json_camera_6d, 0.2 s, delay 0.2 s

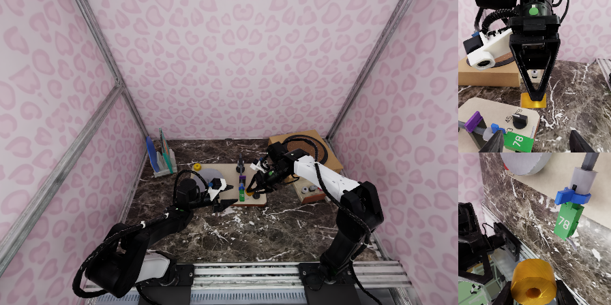R 95 159 788, -71 59 38, 66 36 66, 36. L 14 166 763, 96 -12 26, 26 74 -62, 58. Camera 888, -1 -65 -76
{"right": {"position": [0.095, 0.159, 0.788], "rotation": [-0.251, -0.720, 0.647, 0.660, 0.362, 0.659], "gripper": 0.036}, "left": {"position": [0.014, 0.166, 0.763], "rotation": [0.121, -0.663, -0.739, 0.265, 0.739, -0.620], "gripper": 0.058}}

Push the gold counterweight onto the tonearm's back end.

{"right": {"position": [0.086, 0.150, 0.777], "rotation": [-0.268, -0.732, 0.626, 0.602, 0.380, 0.702], "gripper": 0.030}, "left": {"position": [0.014, 0.166, 0.762], "rotation": [0.121, -0.663, -0.739, 0.264, 0.739, -0.619], "gripper": 0.058}}
